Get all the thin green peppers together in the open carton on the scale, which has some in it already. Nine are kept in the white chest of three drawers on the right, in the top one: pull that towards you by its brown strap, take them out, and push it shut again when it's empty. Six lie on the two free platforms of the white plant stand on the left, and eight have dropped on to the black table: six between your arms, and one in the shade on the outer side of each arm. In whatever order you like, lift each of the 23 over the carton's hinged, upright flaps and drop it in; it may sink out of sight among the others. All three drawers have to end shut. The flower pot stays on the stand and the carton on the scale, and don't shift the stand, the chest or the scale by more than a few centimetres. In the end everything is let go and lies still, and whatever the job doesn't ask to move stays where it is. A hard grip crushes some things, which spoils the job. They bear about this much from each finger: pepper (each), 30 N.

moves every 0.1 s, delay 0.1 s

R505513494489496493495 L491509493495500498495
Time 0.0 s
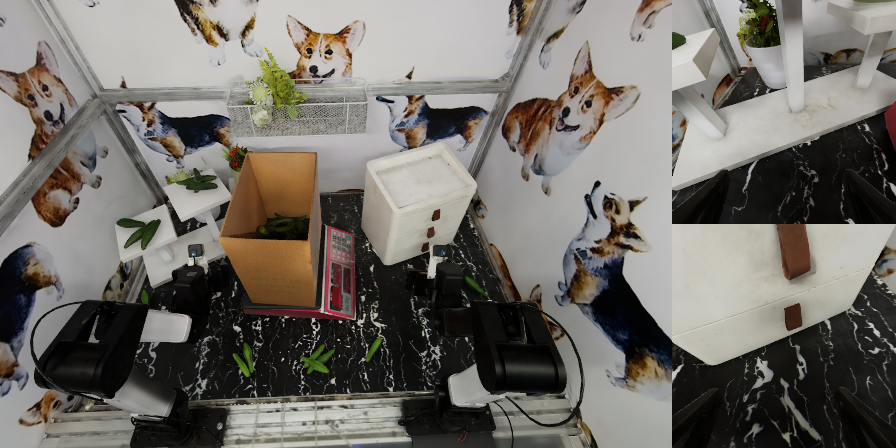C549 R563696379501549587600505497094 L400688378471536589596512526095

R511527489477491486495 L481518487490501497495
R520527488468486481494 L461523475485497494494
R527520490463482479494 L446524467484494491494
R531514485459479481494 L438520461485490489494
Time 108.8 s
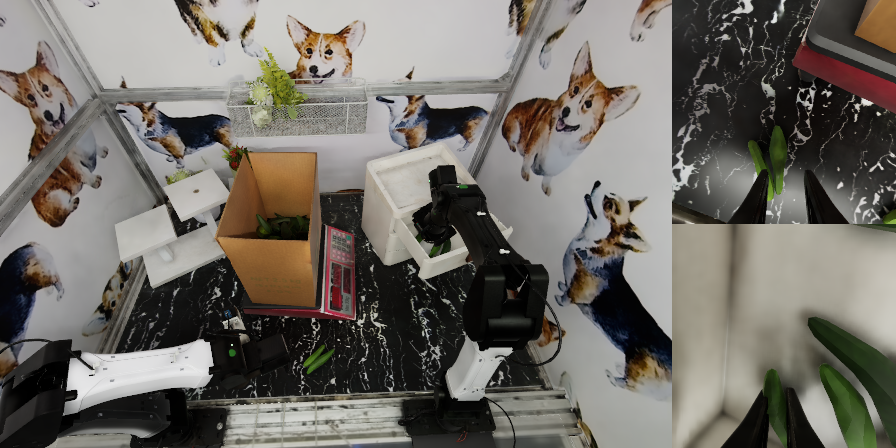C549 R557670390497593537557532424015 L441695320480585549591498541031

hold
hold
hold
hold
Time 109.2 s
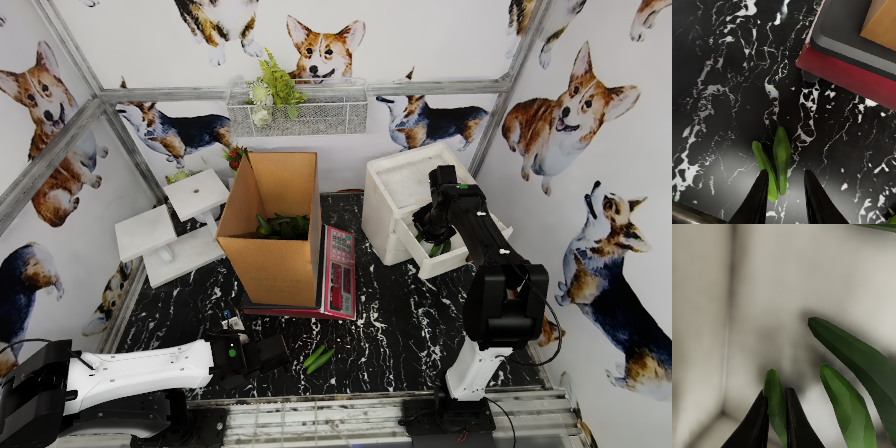C549 R557670390497593537557532424015 L440695320479584549591499541031

R502492497501496499500 L506509504501500497500
R504483494502492498500 L511518508502500494500
R511464491506484491500 L509528511502500495500
R516444487510477485500 L508531513502500495500
R509420489518468480500 L503525511501500497500
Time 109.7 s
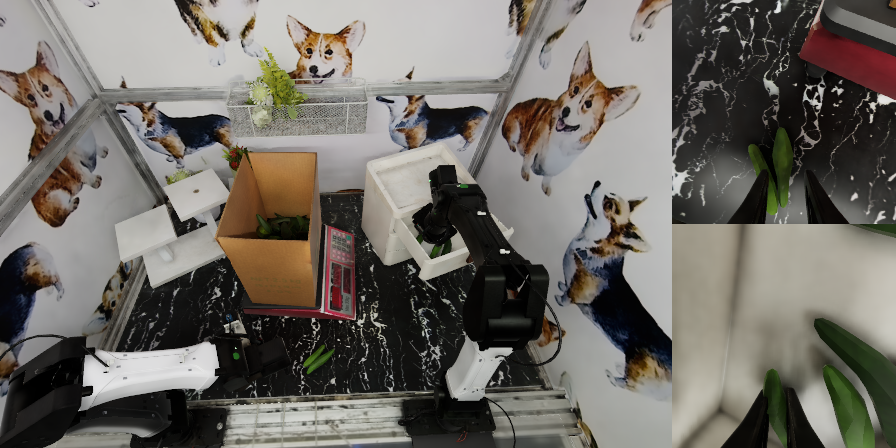C549 R557669388497594534564528428015 L439702320478584549591500541031

R501396496527462477500 L500518507500500498500
R478386504534461480500 L503509506
R461388506535463483500 L505505505
R443400506534464488500 L505503503
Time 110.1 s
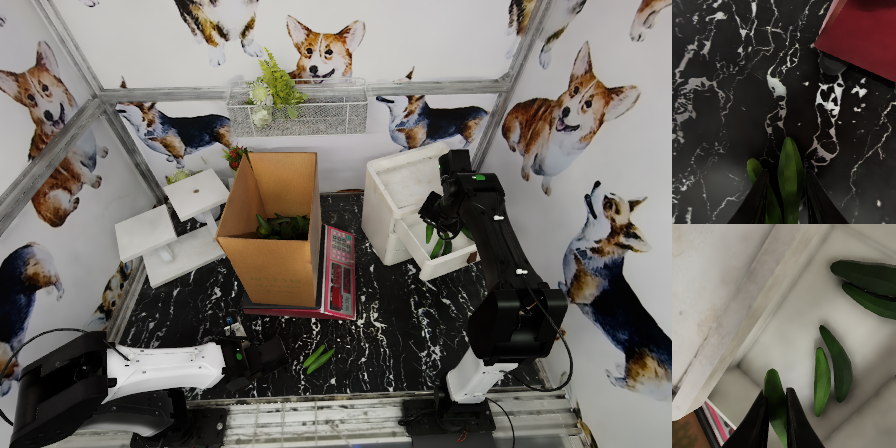C549 R557649386500588548587524457015 L437707321477584548591501542031

R438407506533467492500 L502502502
R437408504534470495500 L501503502
R435403504536472498500 L501504502
R434400504538474501500 L501507503
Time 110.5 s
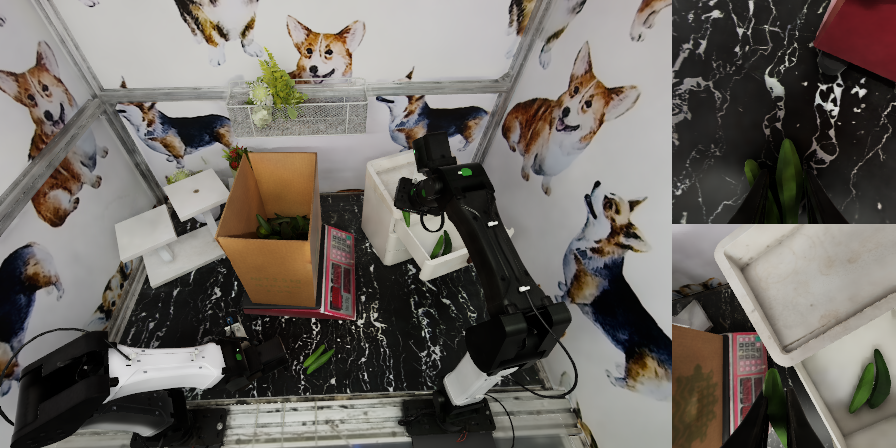C549 R536632387486577562598522495015 L437708322477584549591500542031

R434400503539475503500 L501511505
R434404503538477505500 L502510504
R432407503537478507500 L501509502
R431408501537480509500 L501506499498501500495
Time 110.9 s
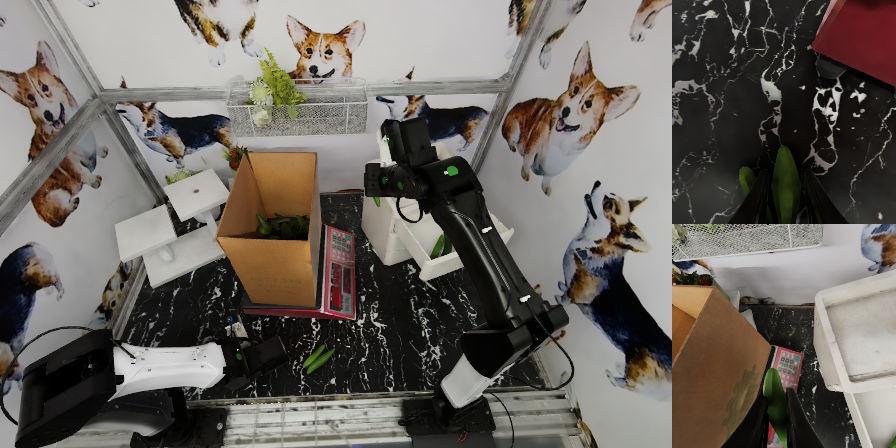C549 R514614387467560573594520526015 L437709323478584550591499542031

R431407497537481510500 L501505499498500500495
R431412494536483511500 L501505498498500499494
R431415492534484512500 L502504498498500499494
R432437492528486508500 L502504498498500498494
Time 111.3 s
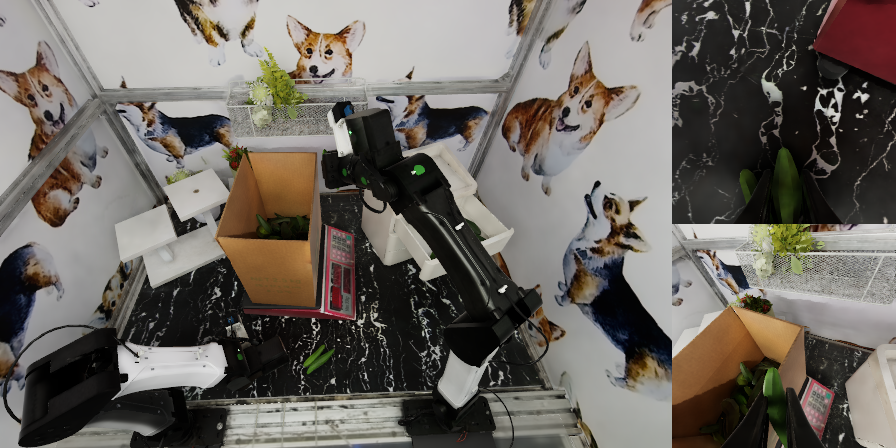C549 R489602386449543574585516550015 L437710323477583551591500542024

R434456492523487504500 L502503499498500498494
R450479492518490496500 L502503499498500498494
R465492494515492490500 L502503498498500498494
R482486495514495492500 L502503498498500499494
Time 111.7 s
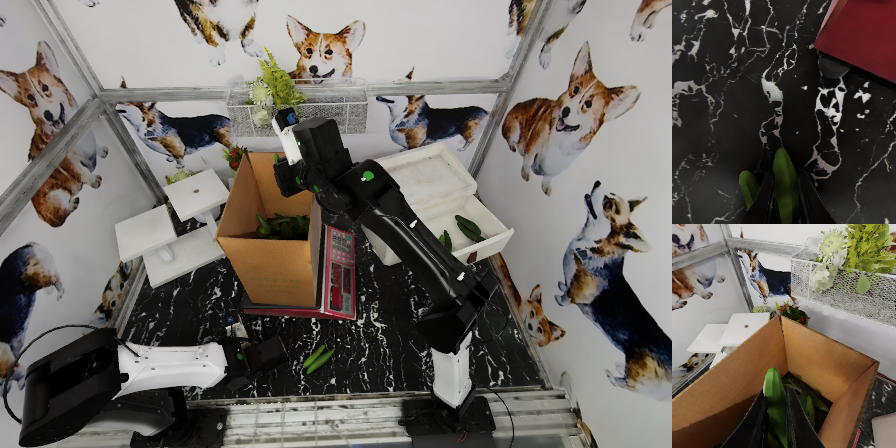C549 R464608384440541569576503564015 L437710323477584550591500542019

R491478495514496496500 L502503498498500499495
R499466495513497501500 L502502498499500499507
R503459495512498505500 L502502499
R504459496511499507500 L502502498
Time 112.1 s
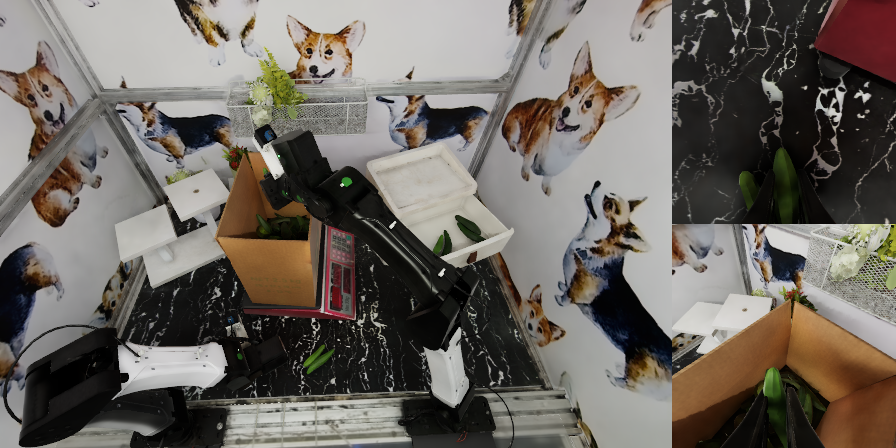C549 R461612384443545568574493567015 L437710323477584550591500542019

R504459496510499508500 L502503498
R503458496510499508500 L502502498
R503459496509498509500 L502502498
R503459496509499509500 L502502498
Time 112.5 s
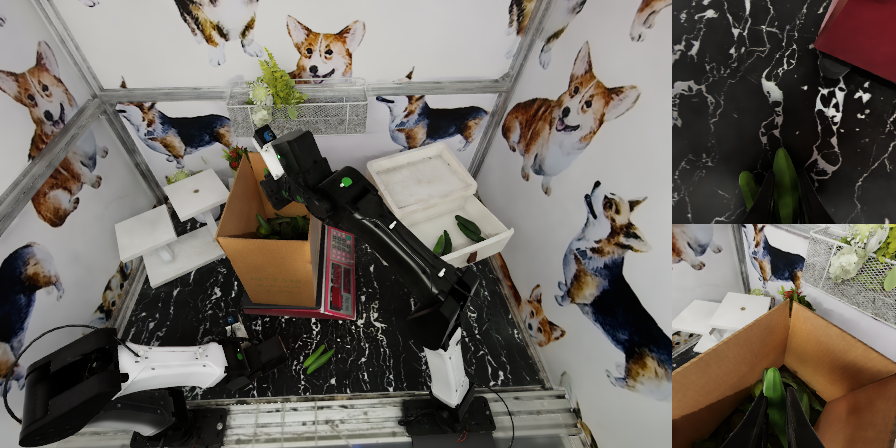C549 R462612384443545569574491567015 L437710323477584550591500542019

R502465496508499508500 L502502498
R503471495506499506500 L502502499
R503477495504499505500 L502502499
R502485496502499503500 L502502499
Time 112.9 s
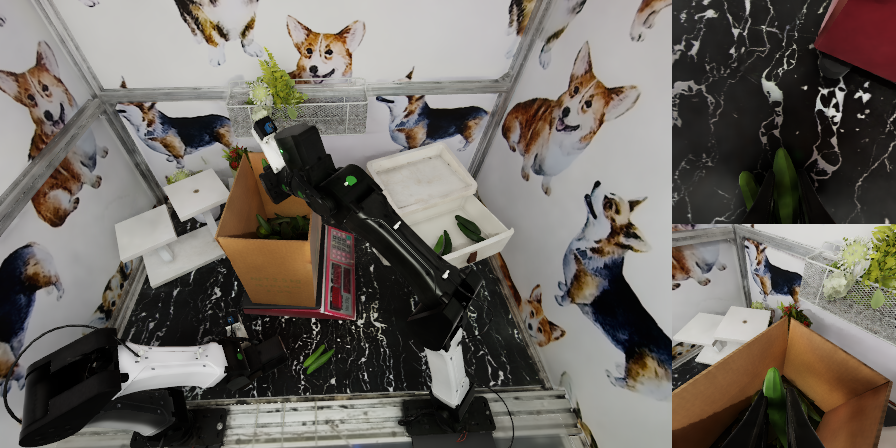C549 R462605384441537571574491566015 L437710323477584550591500542019

R501495497 L502502498
R499504499 L502503498
R498508500 L502502498
R498508500 L502502498
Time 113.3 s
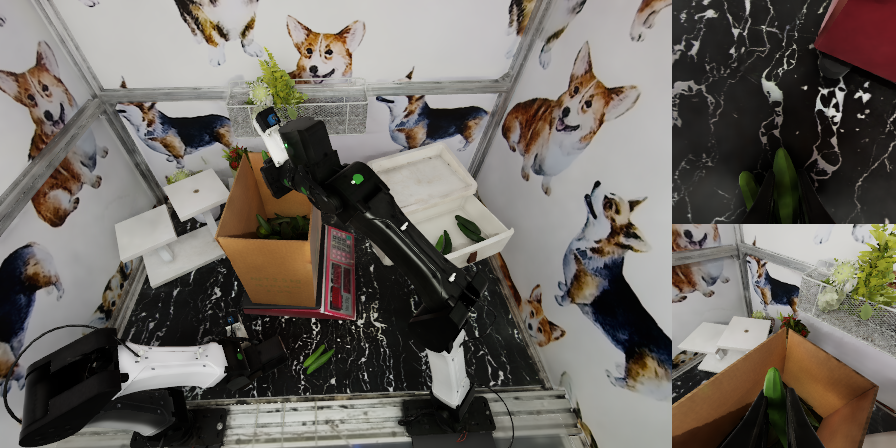C549 R463600383439533572574492566015 L437710323477584550591500542019

R499508501 L502502498
R499508501 L502502498
R499508501 L502502499
R499507501 L502502499
R499507501 L502502499
R499506501 L502502498
R499505501 L502502498
R499504501 L502502498
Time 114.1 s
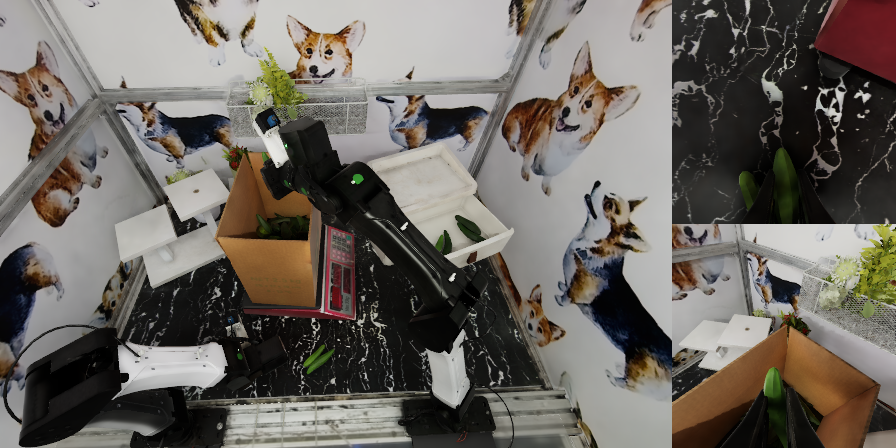C549 R463601383439535572574492567015 L437710323477584550591500542019

R499504502 L502502498
R499504502 L502502498
R499504502 L502502499
R499503501 L502502499
R499503501 L502502498
R499502501 L502502498
R499502501 L502503498
R499502501 L502502498
R499502501 L502502498
L502502498
L502502498
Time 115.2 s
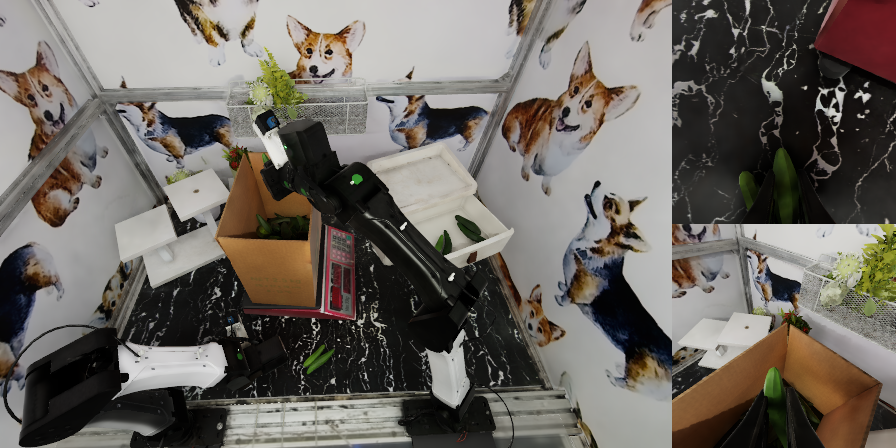C549 R463602383440536571574492567015 L437710323477584550591500542019

L502502498
L502502499
L502502498
R500499500501500501525 L495491491497501502500
R500498500501500501525 L487480483494501505500
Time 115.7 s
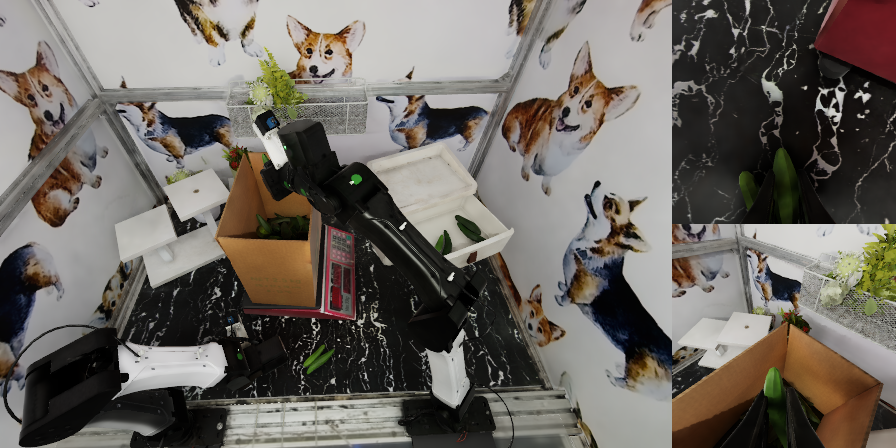C549 R462603383440536571574492567020 L437710323477584550591500542019

R514504498492503503515 L491457480494508505500
R530505494484507506500 L498437480495514504500
R554508494475513509500 L512419488499524501500
R576506493470519511500 L515412492500532501500
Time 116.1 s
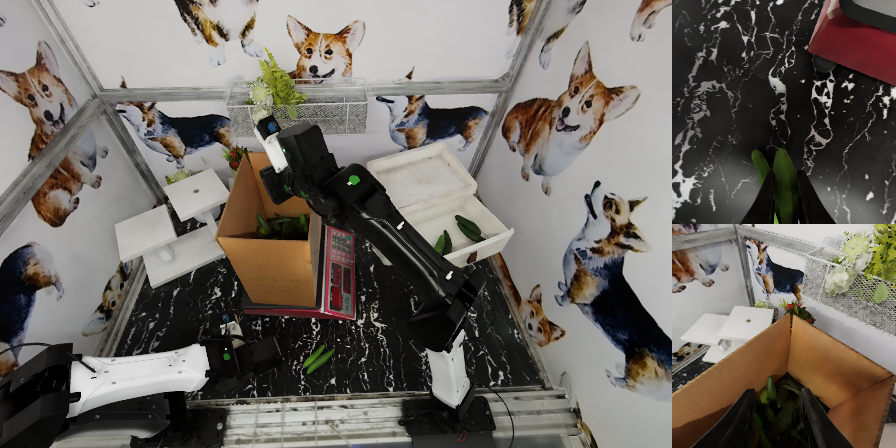C549 R464607383441542569575498566039 L438698319483586548594499534019

R593505492470525512500 L515410496503538502500
R597506487470527511500 L515410498505542503500
R593518484470528508500 L516409501510543503500
R587531484469527504500 L517407504514543502500
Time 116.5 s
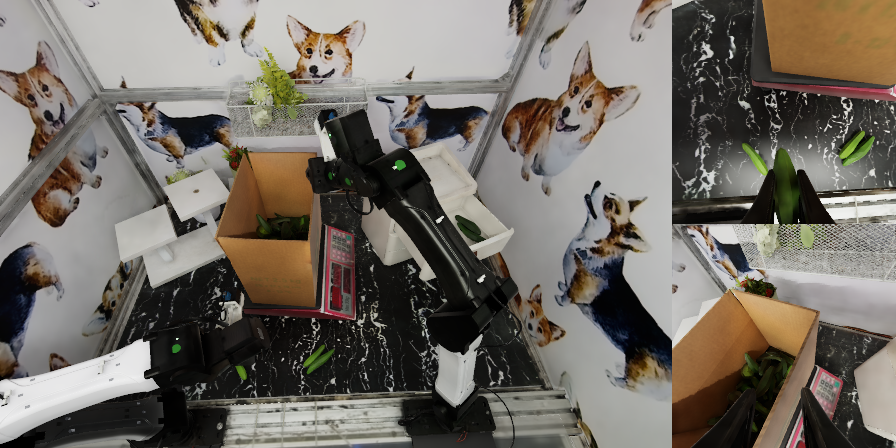C549 R490609386454555569588521542039 L446670319506585553600493500019

R583544484468527501495 L515406508519541502500
R581549483468527500495 L514404510522540503500
R580549481469529500494 L513403512527538504500
R579545479470530500494 L513401514531536505500
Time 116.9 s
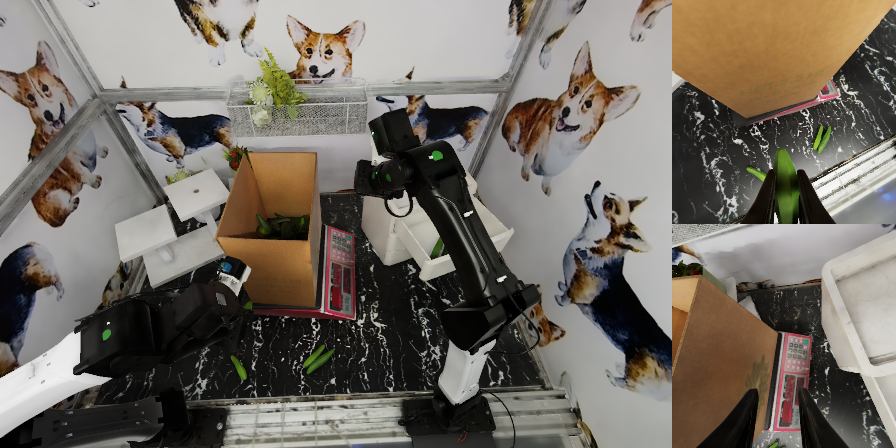C549 R519624386475577558596529503034 L453638323532573560590495458019

R577542477472531500495 L513403521534531507500
R576543477472532501500 L513403528537526509500
R572548477472531501500 L515411541536518510500
R570550478472530501500 L515414551535512509500
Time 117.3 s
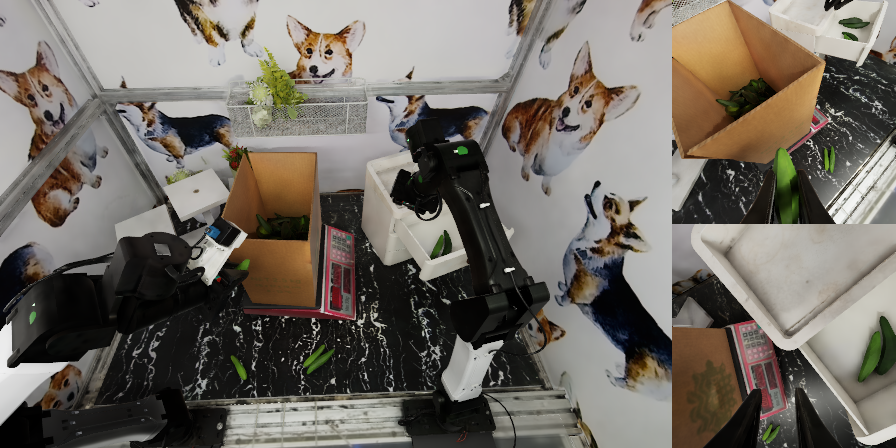C549 R540635385491589545592525469029 L455614330542559569578515439019

R558550480473525501500 L514432563526504505500
R549547482475521501500 L514446570518499501500
R535537483480515501500 L514475565505494495500
R525527483484511501500 L512491554496492488500
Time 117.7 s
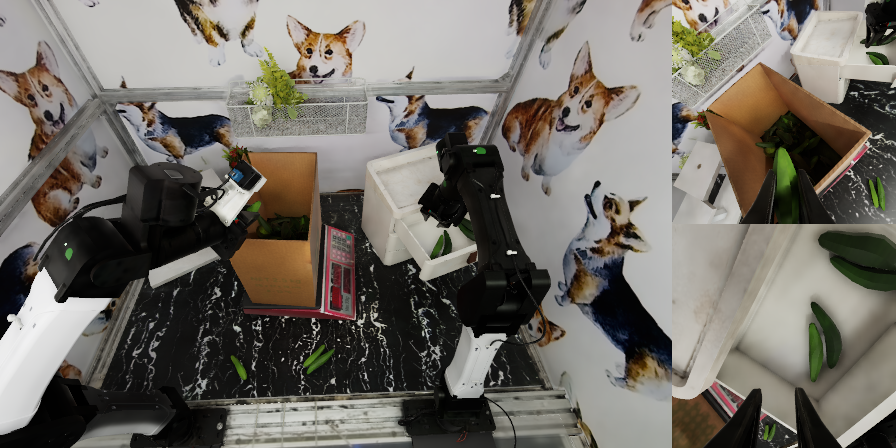C549 R559649383500597525580515442029 L459601353536552577575533443019

R515515485489507501500 L507496537495492487500
R508508486492504501500 L503494527496492487500
R504505486493503500500 L502486513500495489500
R503504486494502500500 L500480504503497491500
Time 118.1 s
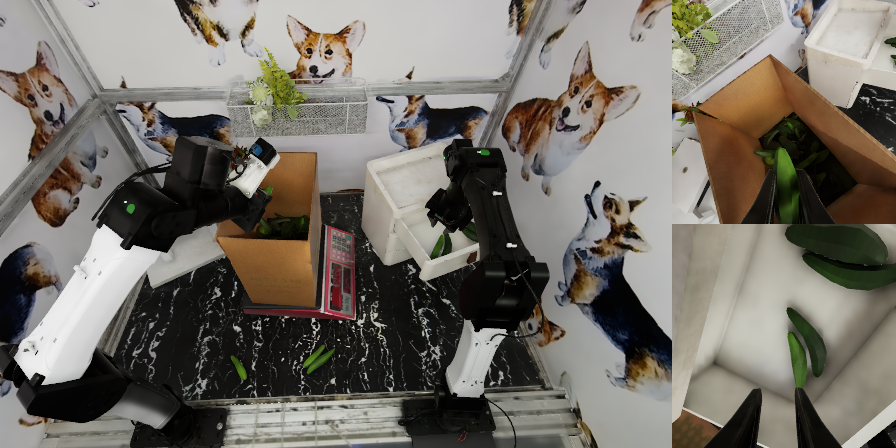C549 R563653383501598519576512437029 L461608367532559574582523447019

R503504486494502500500 L500478499505499493500
R503503487494502500500 L499478498506499494500
R503501489495502500500 L499479499506499494500
R503500492497502500500 L499478499506499495500
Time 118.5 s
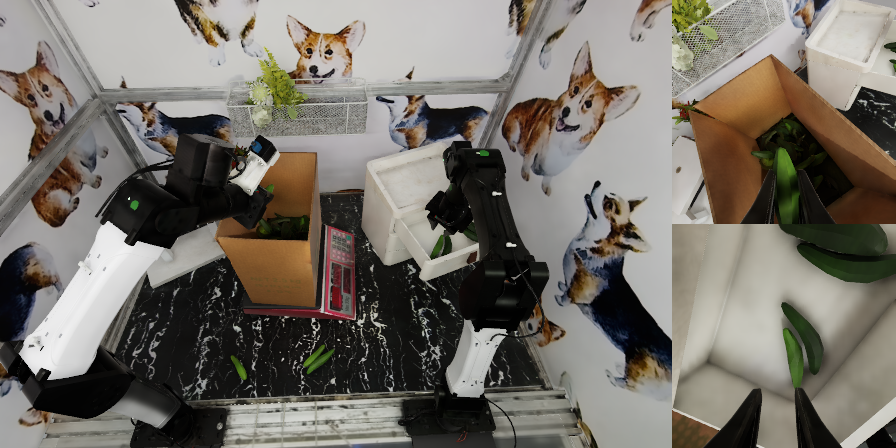C549 R563654381501599516576510436029 L461608368533559574582521447019

R502499496 L499479499506499495500
R501499498 L499480499506499496500
L499487499504500497500
L499492499503500498500
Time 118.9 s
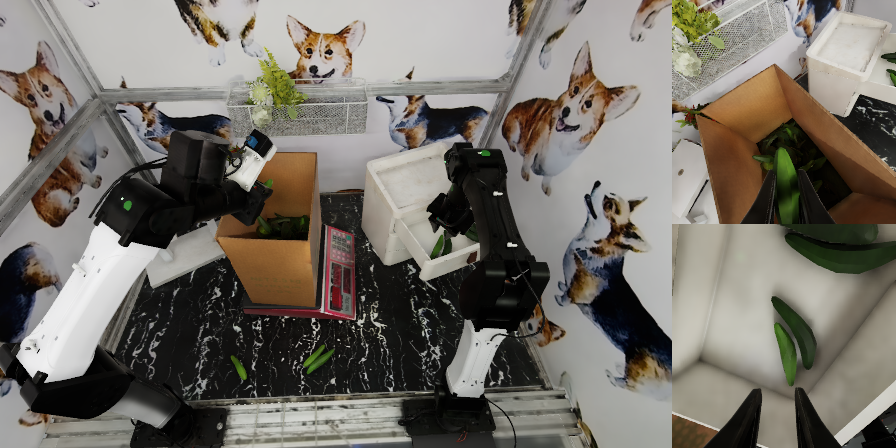C549 R564654379501599513575508434029 L461604368534556576583520448019

L499495499
L499498500
hold
L500505501
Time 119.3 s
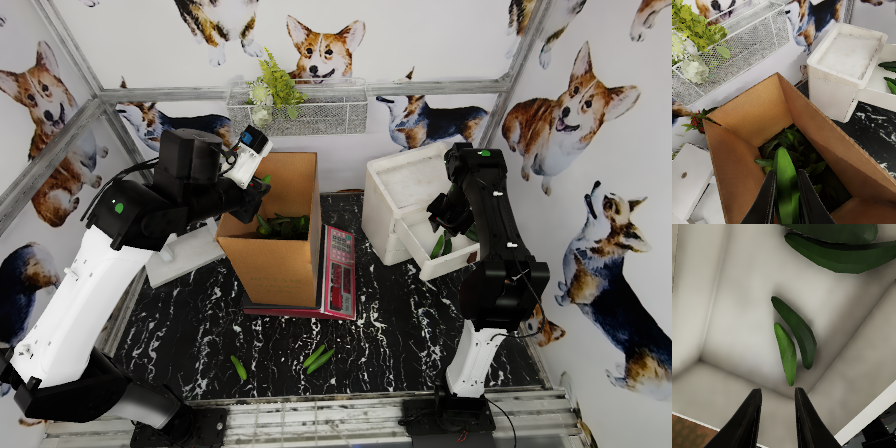C549 R564654379501599513575508434029 L461601367535552578584520449019

L501506501
L500506501
L500505501
L500504501
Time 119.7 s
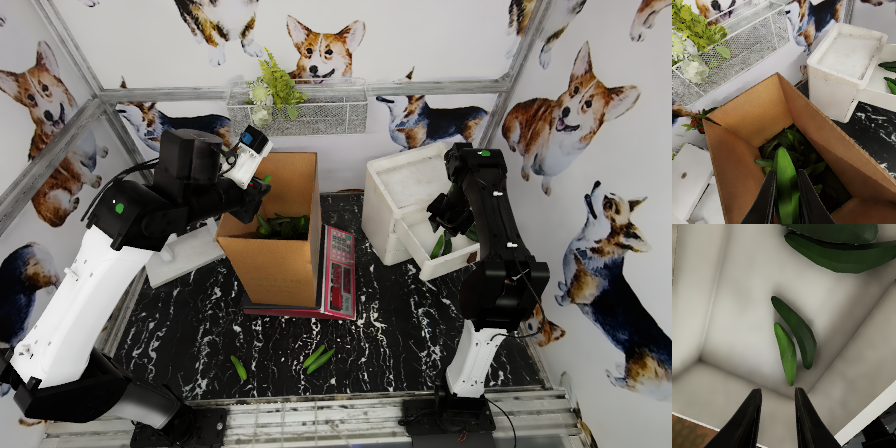C549 R564654379501599513575508434029 L461602367535552578584520449019

L500502500
R501498501
R501498501
R501507502496499500500 L501501500499500501522
R502516504491499500500 L500501500499500501522
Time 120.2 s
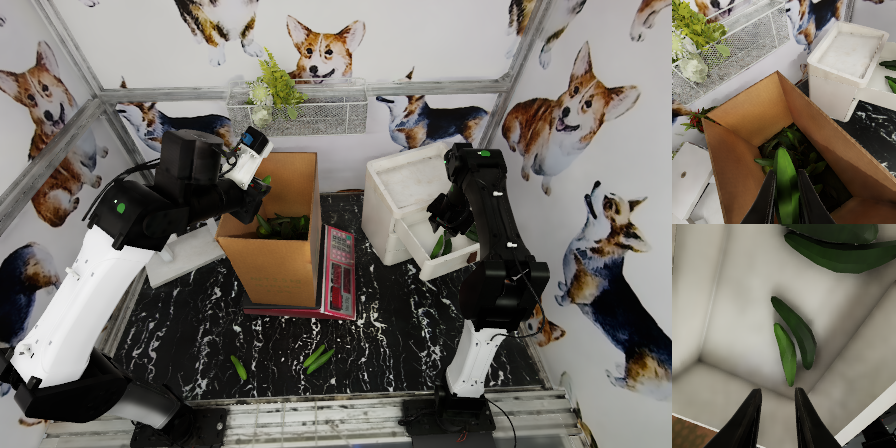C549 R564655379501599513575508434029 L461602367535553577584520449023

R502528506491499500500 L496503487495498496513
R502539507491499500500 L492505474491495490500
R501539500492499501500 L484506452486493483500
R501532498493499501500 L476504434484491477500
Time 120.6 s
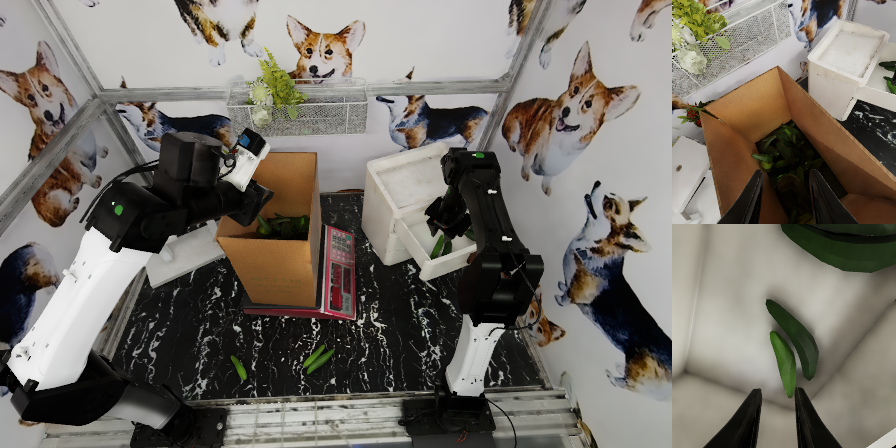C549 R564661380501600506575503434029 L459604365534555576586514451040

R501521500496499500500 L472506422481489472500
R501512502 L471513419478487469500
R502508501499499500505 L472536431470482470500
R504507498498499500505 L474557443464478472500
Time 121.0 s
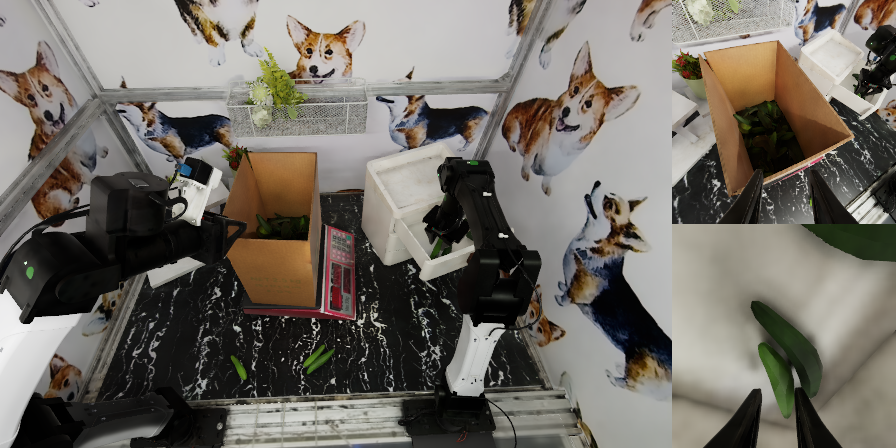C549 R564666379501600503575501434030 L450604341541554573591483461040

R504508497 L478575459459473478495
R503507498 L481582467459471483495
R502509499 L485584476460472489495
R501512499 L487584480463473494500
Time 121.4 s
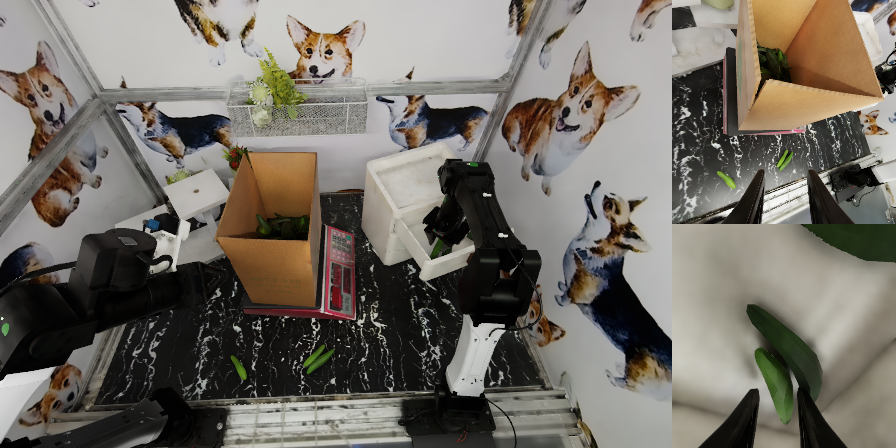C549 R564667379501600503575501433033 L442625327538569562589455495035

R501511499 L490583483465475499500
R501511499 L492583485467477503500
R501510499497499500495 L493583486469479506500
R501510499497499500495 L495584488470479508500
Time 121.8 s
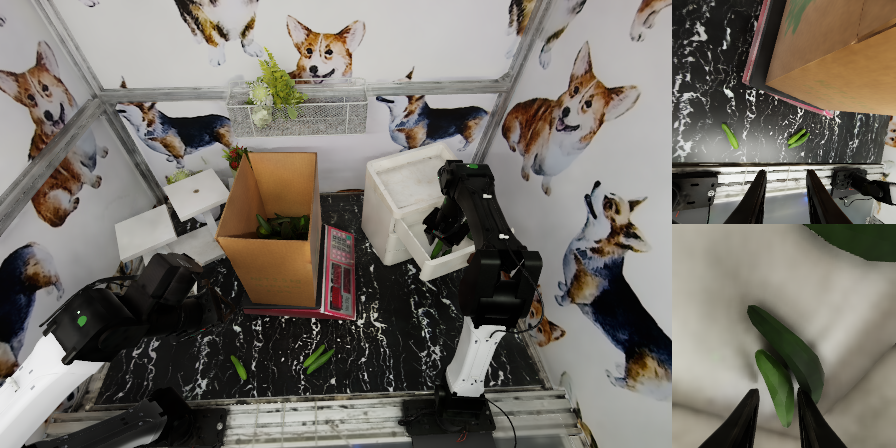C549 R564668379501600504575502433032 L440652322526587541586459531034

R502509499497499500494 L495582489473480508500
R502508499497499500494 L496579489476480508500
R501507499497499500494 L494569488480482508500
R501507499497499500494 L494559488484484507500
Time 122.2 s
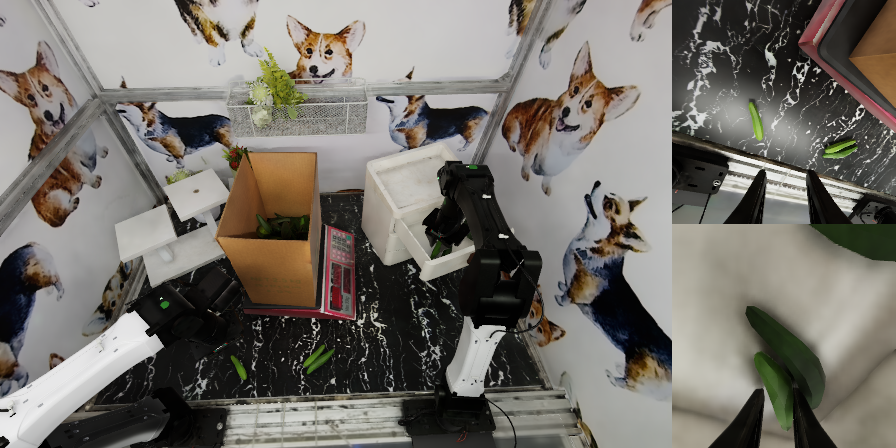C549 R564669379501600504575502434024 L438680318510598514581484556034

R501506499498499500494 L492543488488489506500
R501505499498499501494 L490533486489492507500
R500502500499500501494 L492519489492495505500
R500502500499500501494 L493510491495497504500
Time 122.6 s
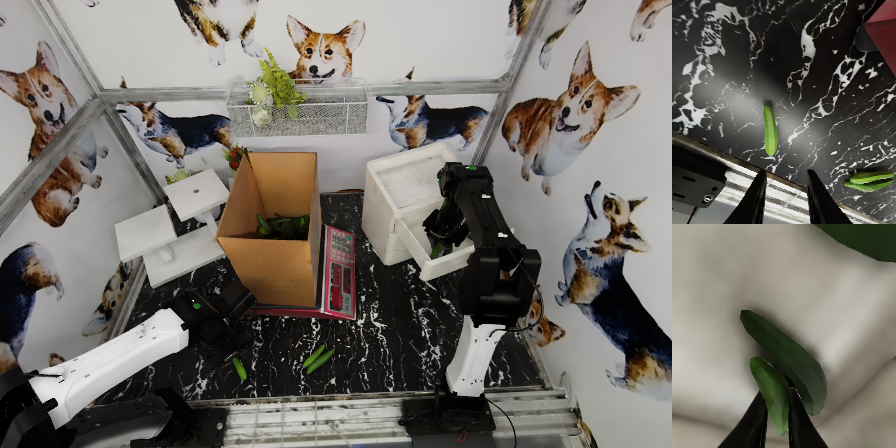C549 R565670379501600502576501434017 L437694315503600503575496566034

R500501500500500500494 L494505492496498503500
R499501501500500500494 L493504491496499503500
R499501501500500501495 L492504490496499503500
R499501500500500500495 L492504490496499504500
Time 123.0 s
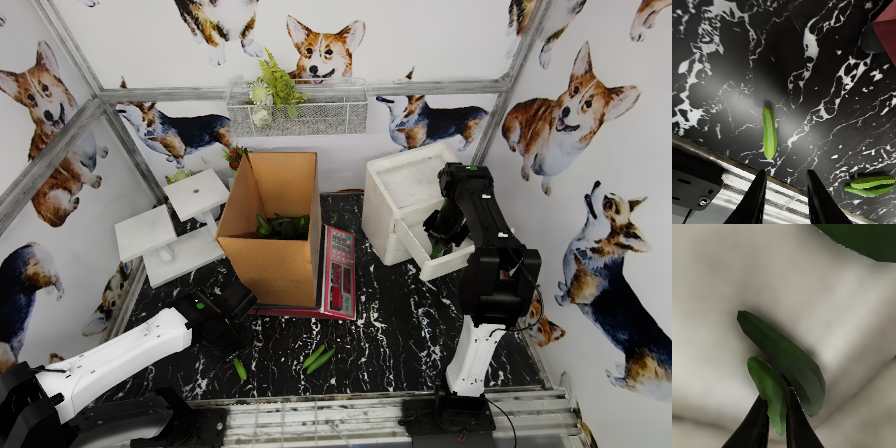C549 R565670378501600502575500434014 L437694315504600503574495567034

R499501500500500500507 L493503491496499503500
L494501493497499503500
L495501494497500502500
L496501496
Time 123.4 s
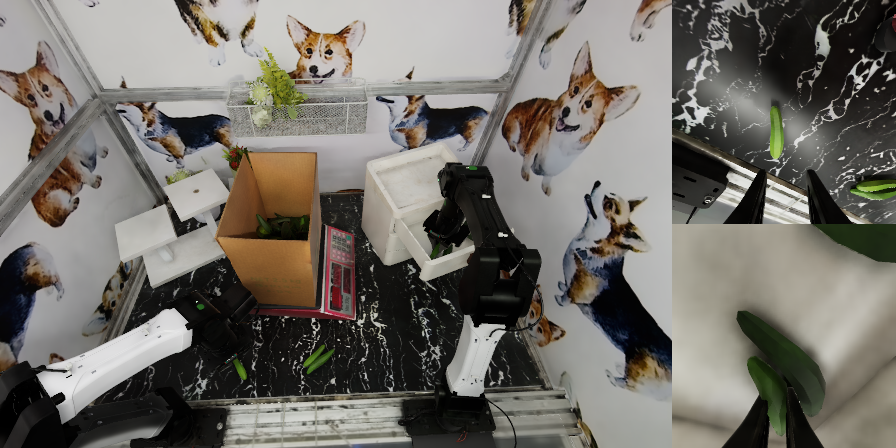C549 R565670378501600502575500434014 L436695314502600501574498567034

L498500498
hold
hold
hold
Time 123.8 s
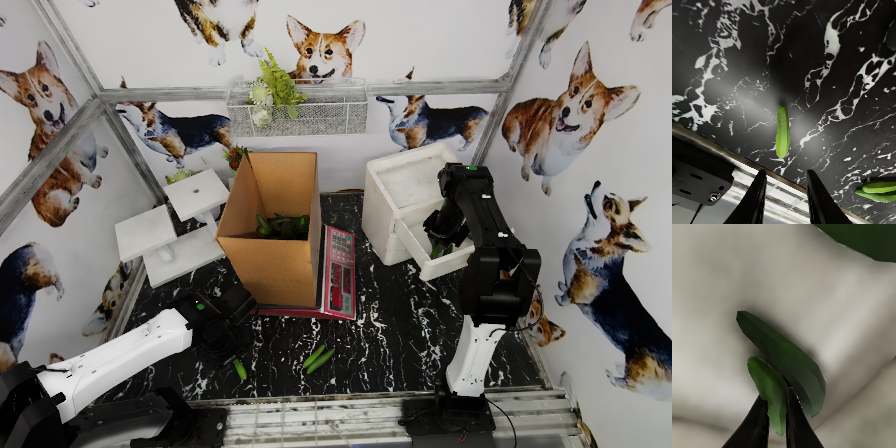C549 R565670378501600502575500434014 L435695313501600499574500568034

hold
R500489500502504500500 L506511505503502498500
R500478500505508500500 L510521509506503496500
R497456506513504499500 L509535508506503496500
R494433513522500498500 L509541508505503496500
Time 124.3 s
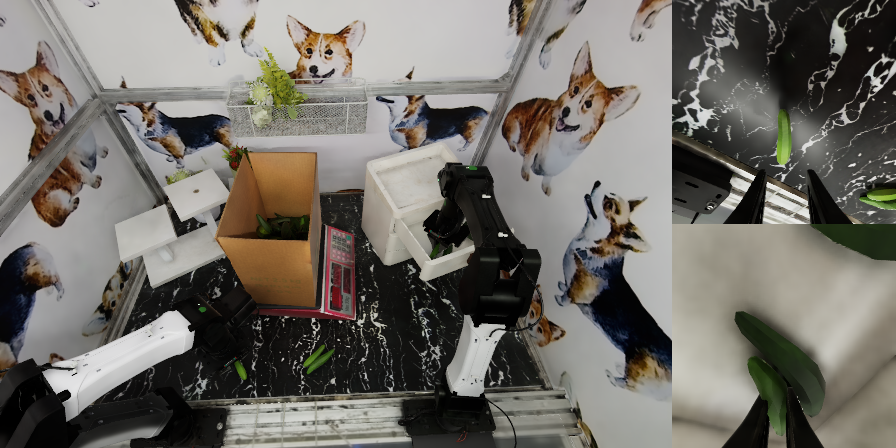C549 R565670379501600502574501433014 L434699313501600499574500568034

R482411517532486496500 L506534505503502498500
R469397515537475494500 L504525502501502499500
R451396510539463493500 L506512504502502498500
R442401509539457492500 L505507504503502498500
